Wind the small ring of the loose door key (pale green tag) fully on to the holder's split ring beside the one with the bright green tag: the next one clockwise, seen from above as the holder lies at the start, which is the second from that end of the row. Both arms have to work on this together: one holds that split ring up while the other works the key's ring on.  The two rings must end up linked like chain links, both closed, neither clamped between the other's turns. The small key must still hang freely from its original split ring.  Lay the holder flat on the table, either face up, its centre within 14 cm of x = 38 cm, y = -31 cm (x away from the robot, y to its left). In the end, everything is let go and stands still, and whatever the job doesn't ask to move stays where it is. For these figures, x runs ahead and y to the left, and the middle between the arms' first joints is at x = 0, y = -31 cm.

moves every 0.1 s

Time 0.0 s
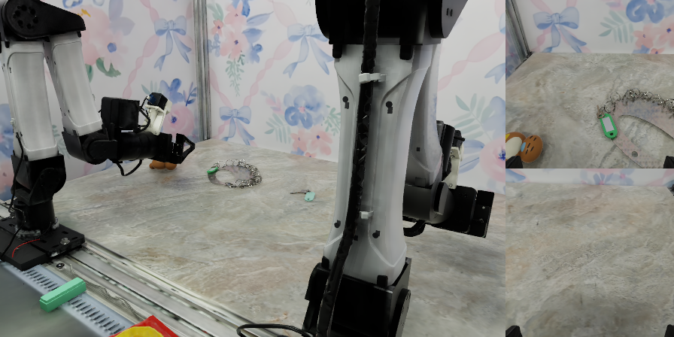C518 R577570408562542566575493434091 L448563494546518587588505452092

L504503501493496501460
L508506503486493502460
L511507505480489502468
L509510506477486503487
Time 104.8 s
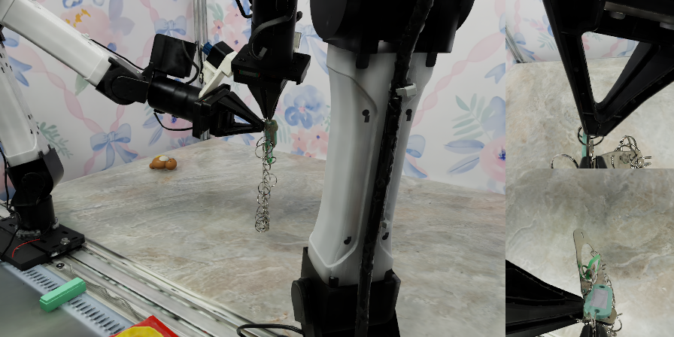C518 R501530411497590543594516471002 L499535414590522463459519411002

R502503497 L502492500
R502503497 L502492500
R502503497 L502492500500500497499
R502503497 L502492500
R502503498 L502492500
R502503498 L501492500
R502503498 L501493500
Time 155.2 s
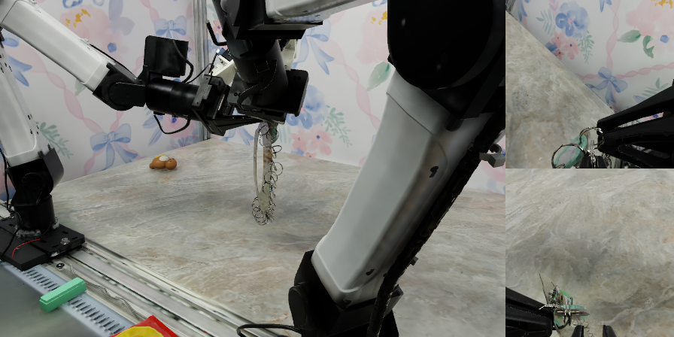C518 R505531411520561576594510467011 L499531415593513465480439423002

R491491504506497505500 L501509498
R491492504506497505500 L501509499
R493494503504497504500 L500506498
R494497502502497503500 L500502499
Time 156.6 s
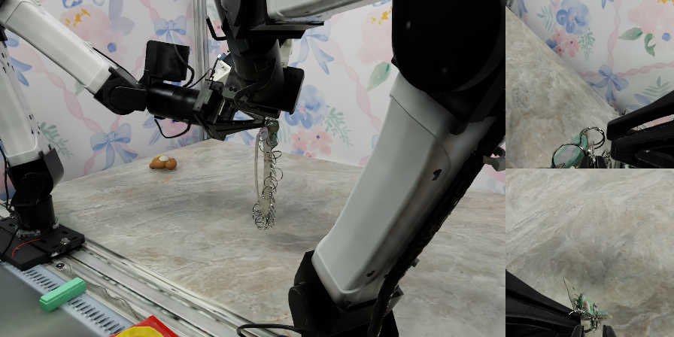C518 R502530412514560579594516471011 L500533414593514465480438424002

R501503504490498503500
R501502503490498503500
R500503502490498503500
R499503500492498502500
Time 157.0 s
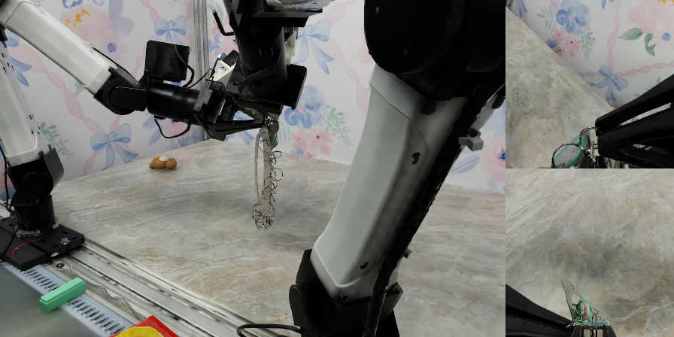C518 R502530414511567573594516471011 L500533414593514465480438424002

R499502499495498501500
R500501497497499501500
R501499498
R501498499
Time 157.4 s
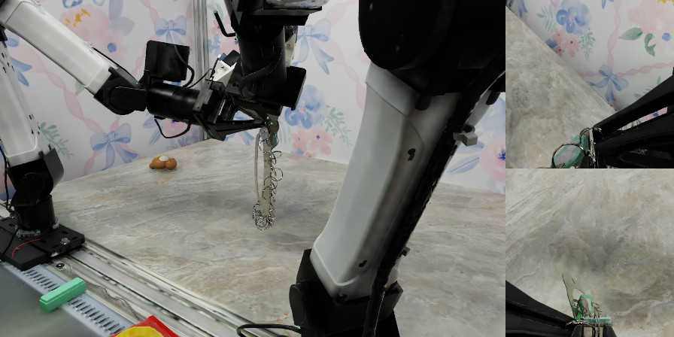C518 R502531413510569571594516471011 L500533414593514465480438424002

R501498499
R501497500
R501497501
hold
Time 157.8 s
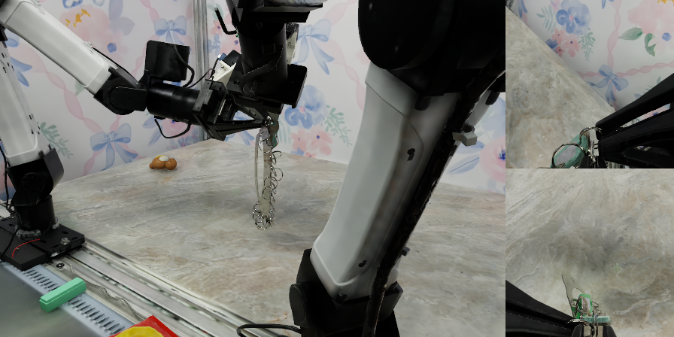C518 R502531413510570571594517471011 L500533414593514465480438424002

hold
hold
hold
hold
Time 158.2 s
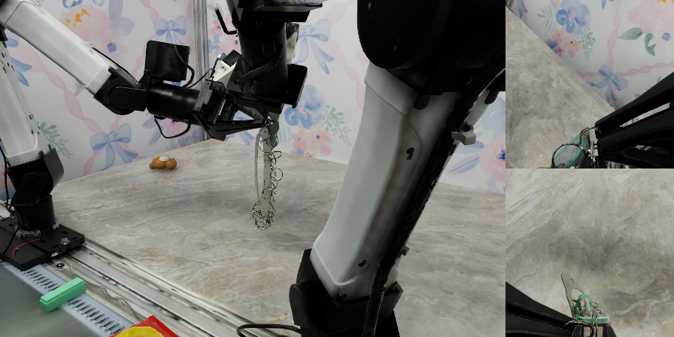C518 R502531413510570571594516471011 L500533414593514465480438424002

hold
hold
R500500500500500500489
R500500500500500500489
hold
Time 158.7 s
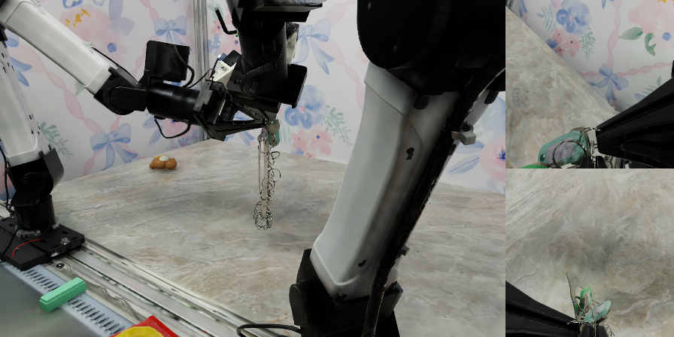C518 R502531413510570571594516471002 L500533414593514465480438424002

hold
hold
hold
hold
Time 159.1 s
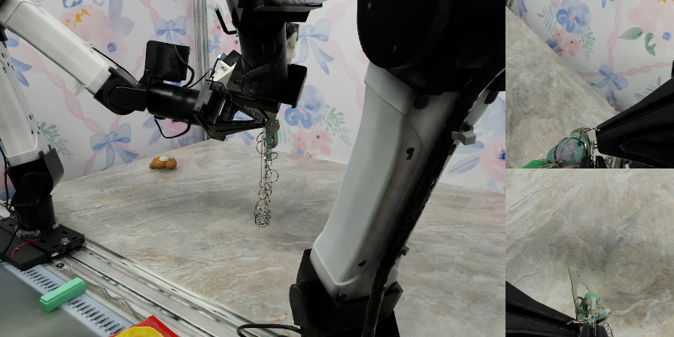C518 R502531413510570571594516471002 L500533414593514465480438424002

hold
hold
hold
hold
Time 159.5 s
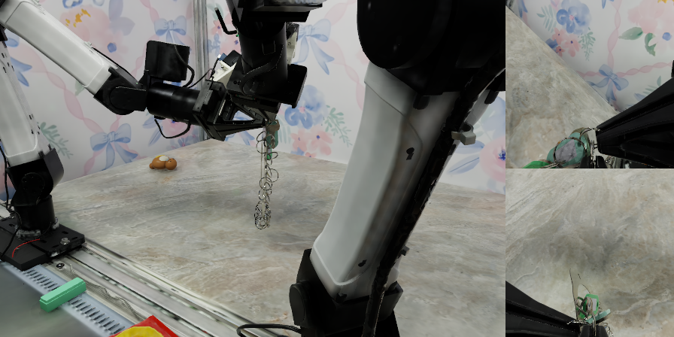C518 R502531413510570571594516471002 L500533414593514465480438424002

hold
hold
hold
hold
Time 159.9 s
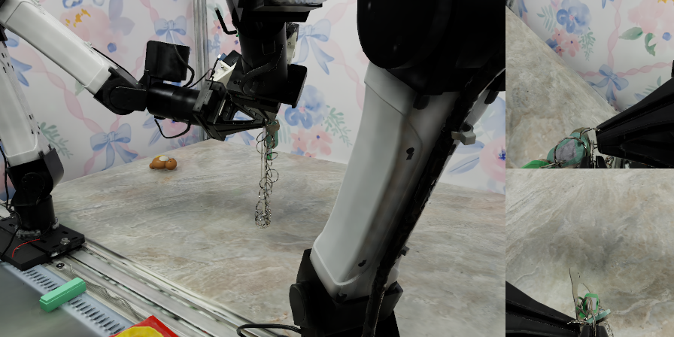C518 R502531413510570571594516471002 L500533414593514465480438424002

hold
hold
hold
hold
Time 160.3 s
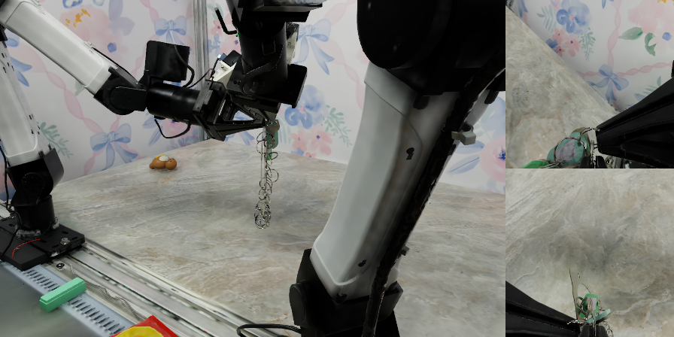C518 R502531413510570571594516471002 L500533414593514465481438424002

hold
hold
hold
hold
hold
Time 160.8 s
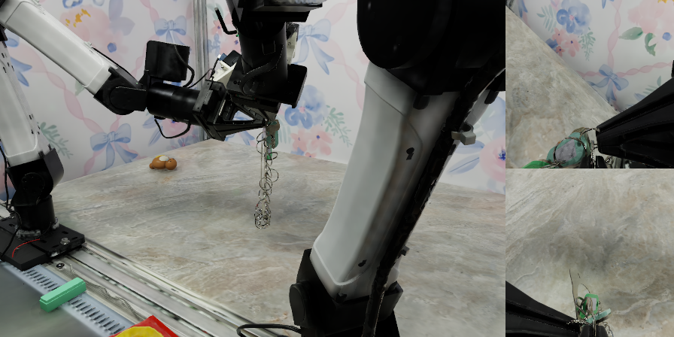C518 R502531413510570571594516471002 L500533414593514465481439424002

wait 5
R500499499 L500500500501500499499
R500499498 L500500500502500499499
R500498497499500500498 L500500500504501498499
R500497496 L500499500505501498499
R501497495 L500500499505501498499
R501497495498500500498 L500500499505501498499
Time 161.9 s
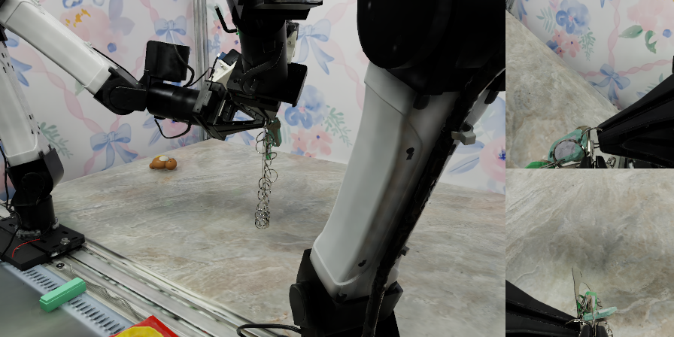C518 R502530413509570570594516471002 L500533414593514465479442421002

R501497494497500500498 L500500500508502497499
R500497494496500501498 L500500501512502496499
R500499494495500501498 L500500500514503496499
R500500493494500501498 L500500501516503496499
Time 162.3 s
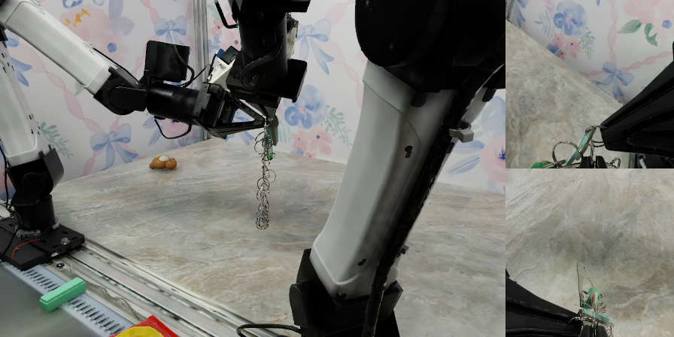C518 R502529412508573568595516472002 L499533414592514464475452416002

R500500493494499502498 L501500501516503496499
R499500492494499502498 L501499501517503496499
R499499493494499503498 L501498502518503495499
R500500494494500503498 L501498503519503495499
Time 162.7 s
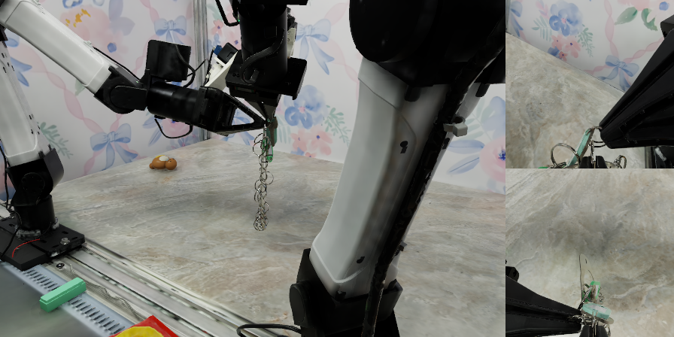C518 R501530411507577564595515472002 L499534413592515463469467411002

R499500495493500503498 L501498503520503494499
R499501495493499503498 L501498503521503494499
R499501495493499504498 L501497504521503494499
R499501495493499504498 L501497504522503494499
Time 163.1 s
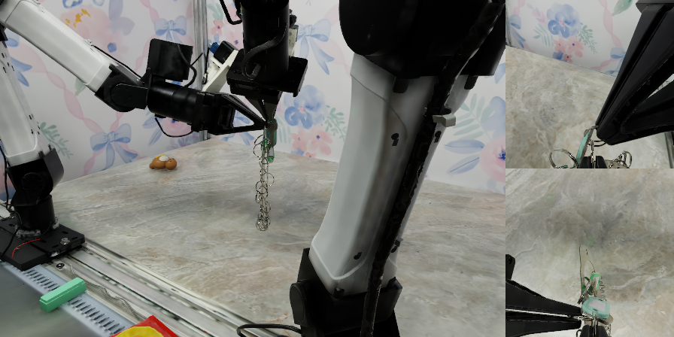C518 R501530410505581559595515471002 L499534413591517462464487408002

R499501495493499504498 L501496504522503494499
R498502495493499503498 L501496504522502494499
R498502495493499503498 L501495504521502494499
R498502495493498503498 L501495504521503493499
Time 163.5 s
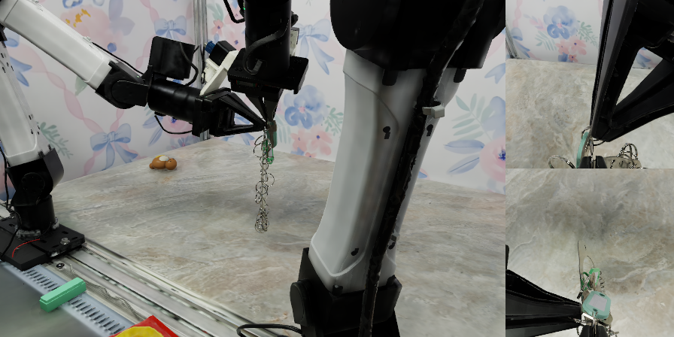C518 R501530410503584554594515471002 L499535413590519462460508409002

R498503495492498504498 L501494504522503493499
R498503495492498504498 L501494504522503493499
R498503495492498503498 L501493504522503493499
R497503495492497503498 L501493503521503493499
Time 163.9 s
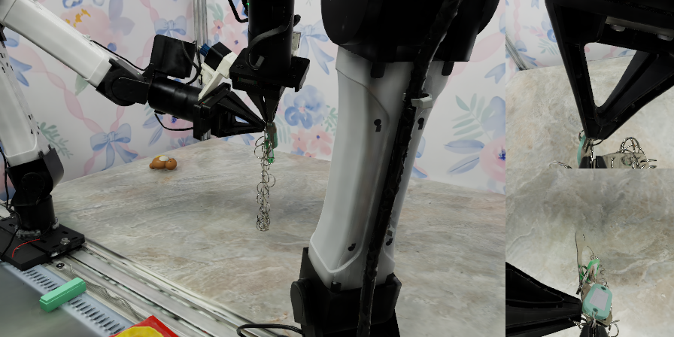C518 R501531410501588548594516470002 L499535413590522462457529414002

R498503495494498502498 L501492503516501494499
R498502495496498502498 L501492503510500496499
R498502495498498502498 L501492503505500498499
R498502495498498501498 L501492503503499498499
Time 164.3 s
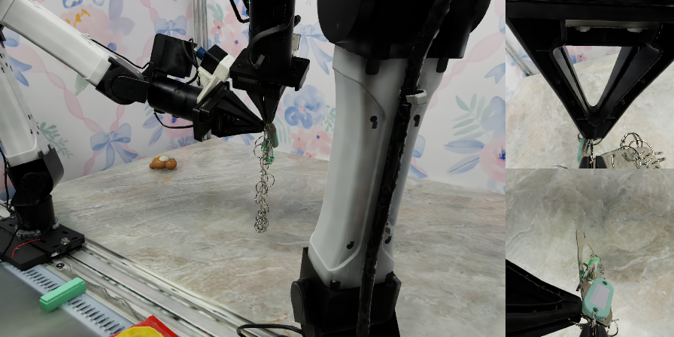C518 R501531410500589546594516470002 L499535413590522463457539419002

R498501495 L501492502
R499501495 L501491502
R499501496 L502491502
R499501496 L502491503
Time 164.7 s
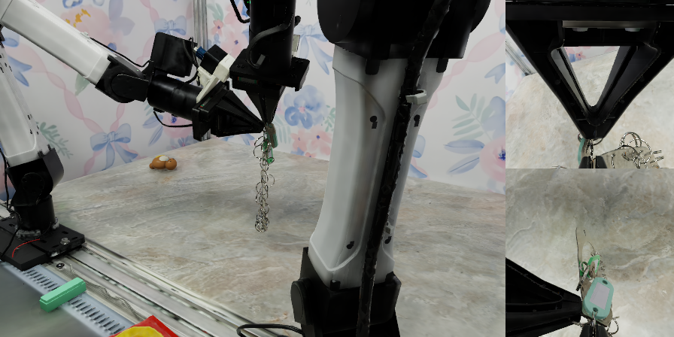C518 R501531410499589546594516471002 L499535413590524463456539419002

R500501496 L502492503
R500501496 L502492503
R500501497 L502492502
R500501497 L502492502
R501501497 L502492502
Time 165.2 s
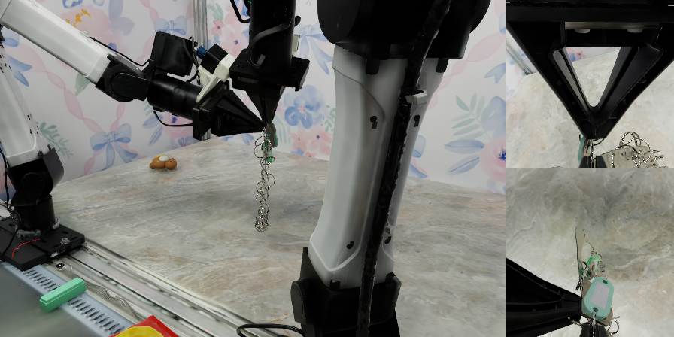C518 R501531410499589546594516471002 L499535413590524463456539419002

R501500497 L502493502
R501501498 L502493502
R500502498 L502494502
R500502498 L502495502
R500502499 L502495502
R501502499 L502495502
R501502499 L501496502
R500502498 L501496502
R500502498 L501496502
R500502498 L501496502
R501502498 L501496501
R501502498 L501497501
R501503498 L501497501
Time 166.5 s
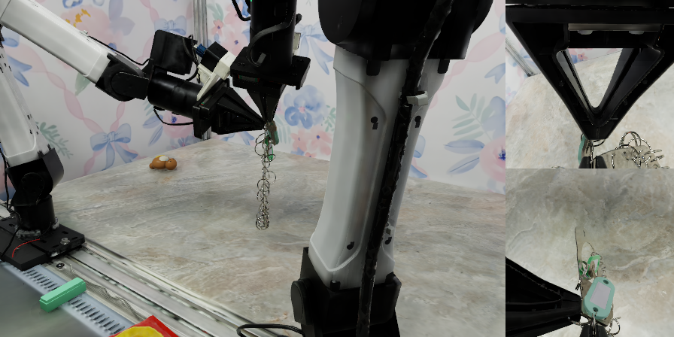C518 R501530410499588547594516471002 L499534413590523463457540419002

R500503498 L501497501
R500503498 L501498501
R500503498 L501498501
R501503498 L500498501
R501503498 L500498501
R501503498
R500502498
R500502498
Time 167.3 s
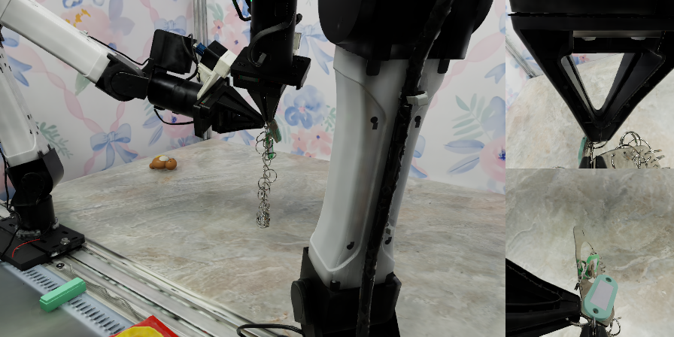C518 R501530410499588547594516471002 L500533414590522464458540419002

R500502498
R500502499
R500503499497500501498 L500500500506501498499
R500504499495500501498 L500500500512502496499
R500505499493499502498 L500500500518503495499
R498506499492499502498 L500500500523504493499
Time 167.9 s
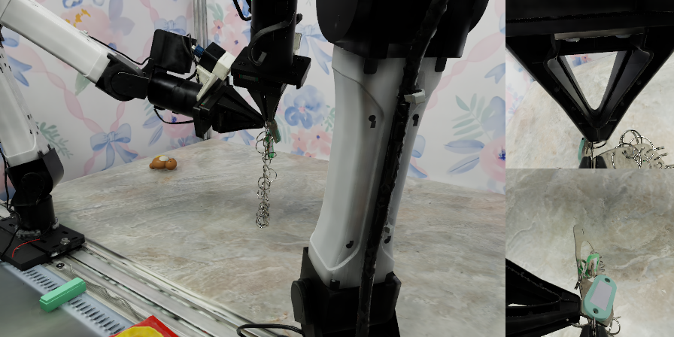C518 R501530410498589545594517471002 L500533414591522464458548423002

R497507498491498502498 L500500500525505493499
R497508498491497502498 L499500498526505493499
R497508497491497503498 L499499498526505493499
R497508497491497503498 L499498498526505493499
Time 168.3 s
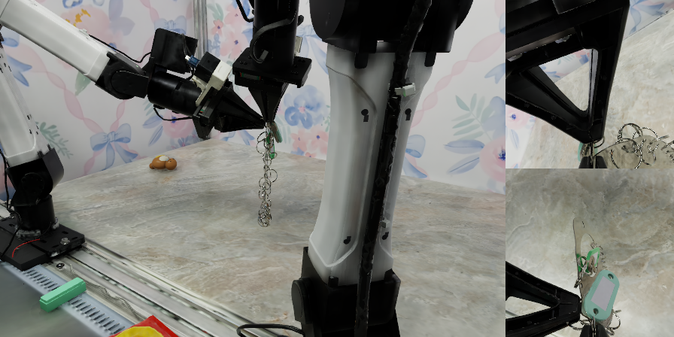C518 R501531411497591541594517470002 L500534414591524466459566437002

R497508497490497503498 L499498497526505492499
R497508498490497502498 L499497497526506492499
R497509498490497502498 L499497497526506492499
R497509498490497502498 L499496496526506492499
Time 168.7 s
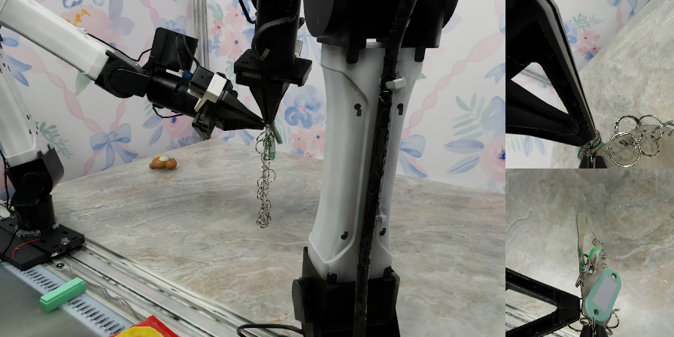C518 R501532411495594535594517470002 L500534415591526467461581456002

R497507497492497502498 L500495496519505494499
R497506497493497502498 L500494495513504495499
R497506497495498501498 L500493495508503497499
R497506497495498501498 L500493495505502497499
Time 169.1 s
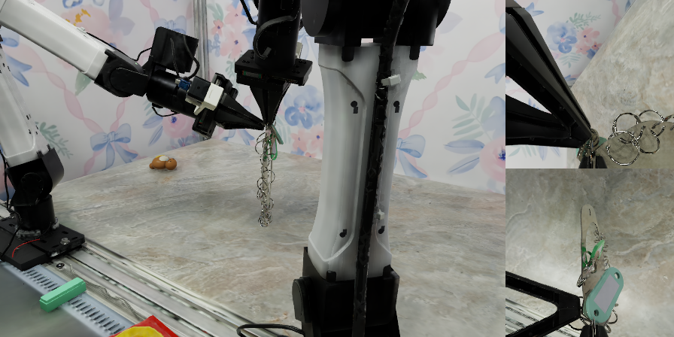C518 R501532411493594532594517470002 L500535415591527468462586466002

R498506498496498501498 L500493496504502498499
R498506498496499501498 L499494496503502498499
R498506499496498501498 L500494496502501498499
R498506499496499500498 L500494496
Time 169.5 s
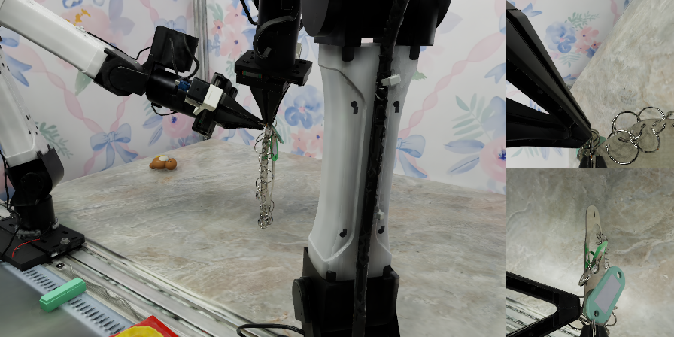C518 R501532410493595532594517471002 L500534414591528469462587468002

R498506499496499500498 L500494497
R498505500497499500498 L500494498
R499506500497499500498 L500494498
R499506500497499500498 L500495498
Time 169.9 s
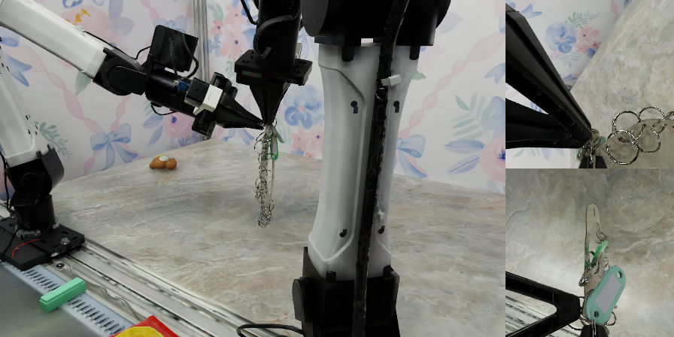C518 R501532410493595531594517471002 L500534414591528469463587469002

R499506500497499500498 L500495498
R499506500497499500498 L500495498
R500506500497499500498 L500496498
R500506500497499500498 L500496498
R499506500497499500498 L500496498
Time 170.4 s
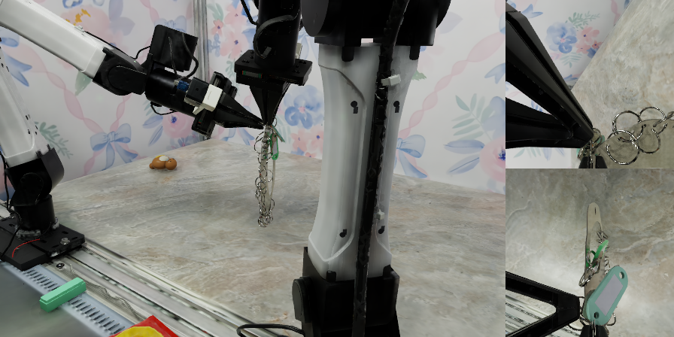C518 R501532410493595531594517471002 L500534414591528469463587469002

R499506501497499500498 L501496498
R499506501 L501496499
R499506501 L501497499
R499506501 L501497499
R499506501 L501497500
R499506501 L501497500
R499507502497499500498 L501497500505502497499
R498508503496499500498 L501497500510503496499
R498509503495499500498 L501497500515503494499
R498510504495499501498 L500498499518504493499
R498513505494499501498 L500499499520504493499
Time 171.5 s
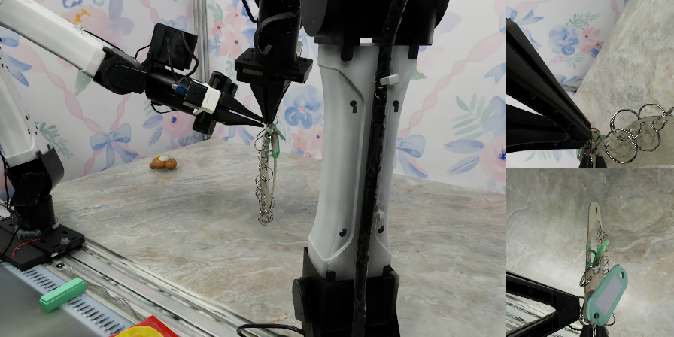C518 R501531410493595530594517470002 L500533414591527469465591478002

R497513505494498501498 L500499499521504493499
R496513505494498501498 L499499499517504494499
R496512504495498501498 L499499499512503496499
R496512503496498501498 L499498498508503497499
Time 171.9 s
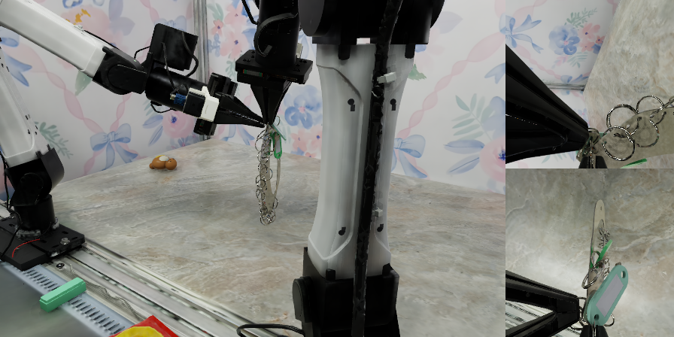C518 R501532411493595529594516470002 L500534415591528471468594490002

R496511503496498501498 L499498497506502497499
R497511503496498501498 L499498497505502498499
R498511504497498501498 L499500497504501499499
R498509505
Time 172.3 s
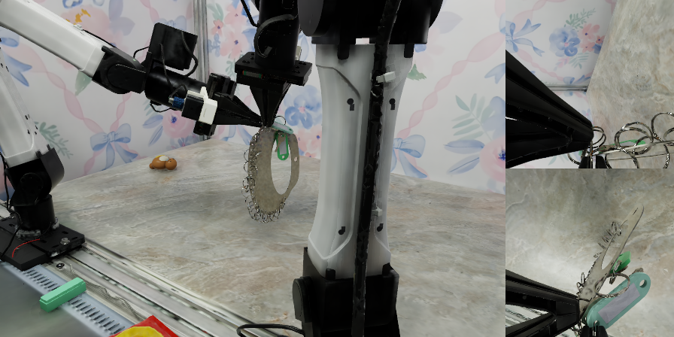C518 R501533410492596527594516471002 L500533414591528471469595494002

R498508505
R498508506
R498508506
R498508506
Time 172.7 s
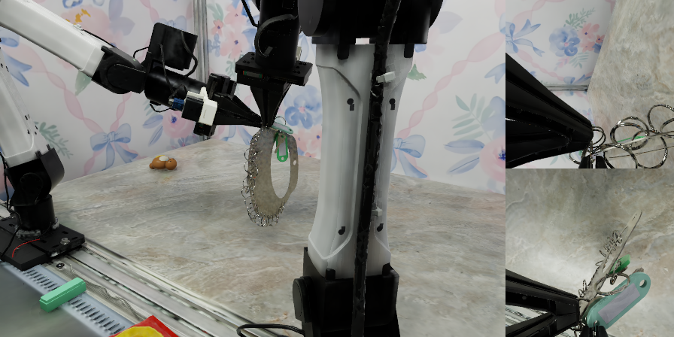C518 R501533410491596527594517471002 L500533414591528471469595495002

R498508506
R498508506
R499508506
R499508506
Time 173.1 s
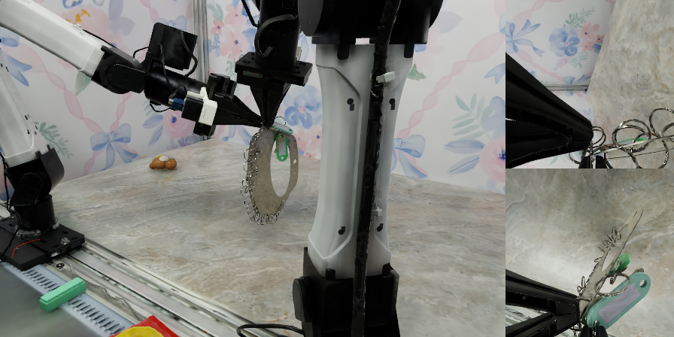C518 R501533410491596526594517471002 L500533414591528471469595496002

R499508506
R498508506
R498508506
R498508506
R499506507
R500505507
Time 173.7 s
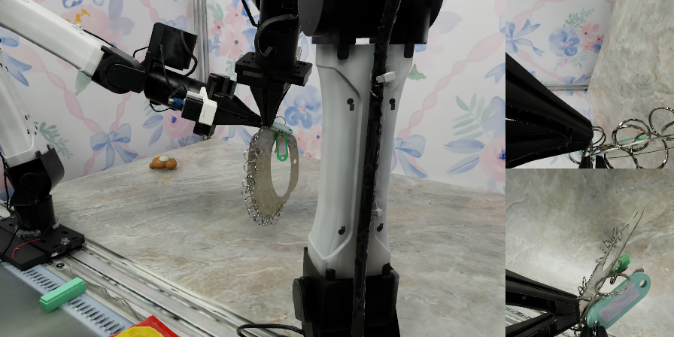C518 R501532410491596526594517471002 L500533414591528471469595495002

R500503507
R500502507
R500501507
R501500507
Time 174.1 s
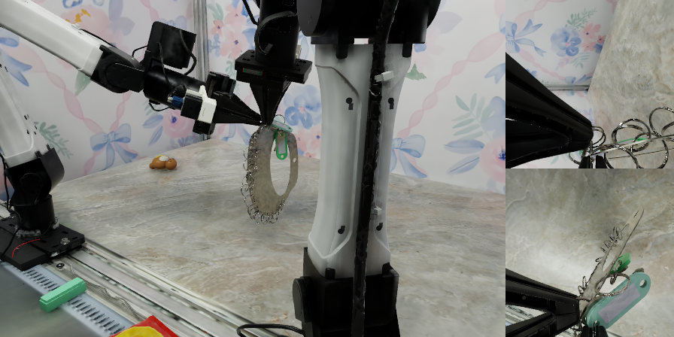C518 R500532410491596525594517471002 L500533414592528471470595495002

R501499507
R501498508 L501502500
R501498509 L500503501
R501497509 L500504501
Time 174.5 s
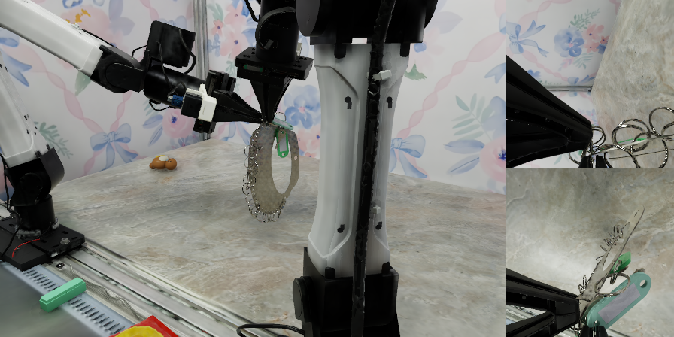C518 R501531409491597524594516471002 L500532414592526471471596495002

R501498509 L500505501
R501499509 L500506501
R501500509 L499506501
R501500509 L499506501
R501500509 L499506501
R501500509 L499506501
R501500509 L499506501
R501500509 L499506501
R501500510 L499508501
R501501510 L499510501
R501499510 L500509501
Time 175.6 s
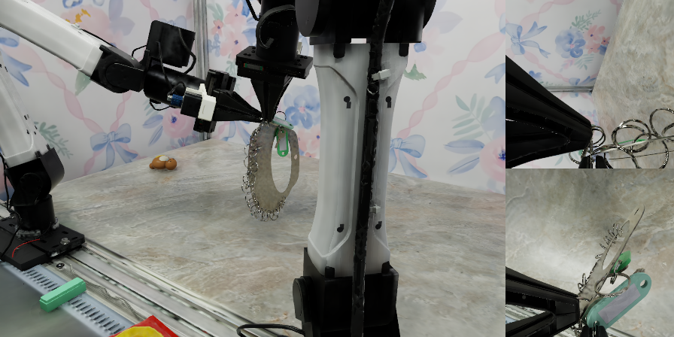C518 R501530409490597523594517471002 L500531414592526470472596495002

R501497511 L500509501
R501497511 L500510501
R501497511 L500509501
R502497511503500499498 L499510501
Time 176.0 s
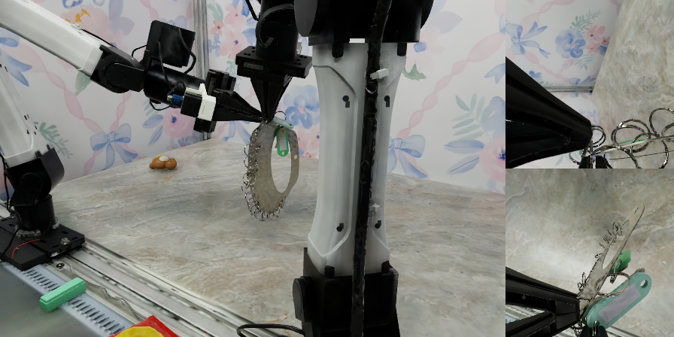C518 R501530409490597522594516471002 L500531414592526470472596495002

R502497511503500499498 L500510501
R501498510504500499498 L499510500
R501498509504501499498 L499510499
R500498508504500500498 L499509498
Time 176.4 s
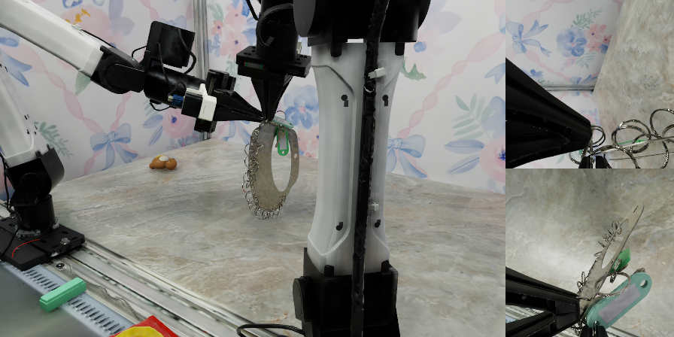C518 R501530410490597522594516471002 L500531414592525471473596495002

R500498508504501500498 L499509498
R500498507503500500498 L499509499
R500498506503500500498 L499509498
R499498506 L498509498500501503499
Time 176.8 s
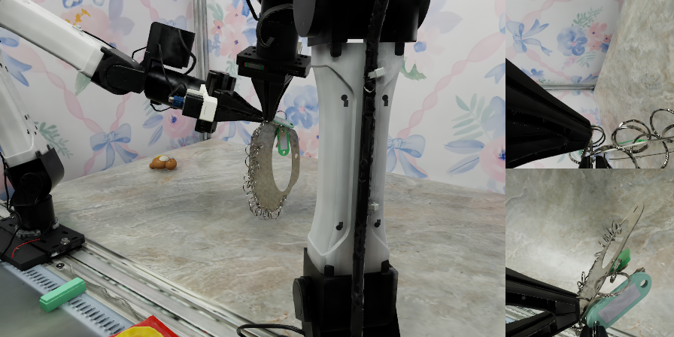C518 R501530410491597522594515471002 L500531415593525472473596495002

R499498506 L498508498500501503499
R499498505 L498508499499501503499
R499498505 L498508498499501503499
R499498504 L498508498499501503499
